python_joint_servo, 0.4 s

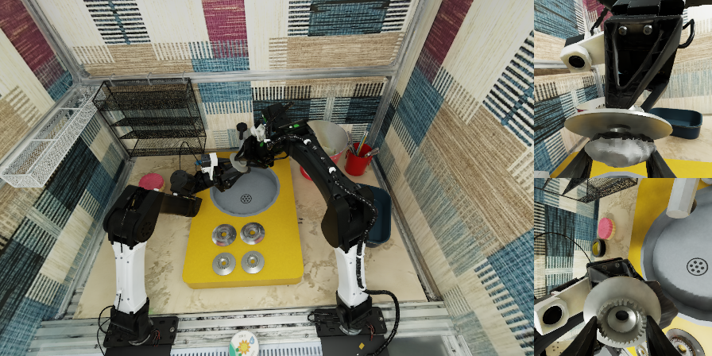R joints 25 115 120 -57 -34 35, 419 -8 273, 23 73 -65, 13 -68 -72, 42. L joints -19 124 66 87 56 -14, 426 10 236, 20 -94 26, -96 -25 -16, 45. Camera -147 -75 853, 64 -1 -77, -4 -100 -2
right.servo_j([0.439, 2.001, 2.102, -0.988, -0.598, 0.610])
right.gripper.move(0.042)
left.servo_j([-0.332, 2.167, 1.150, 1.521, 0.976, -0.246])
left.gripper.move(0.045)

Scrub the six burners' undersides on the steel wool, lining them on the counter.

right.servo_j([0.407, 1.849, 1.807, -0.880, -0.633, 0.578])
right.gripper.move(0.028)
left.gripper.move(0.041)
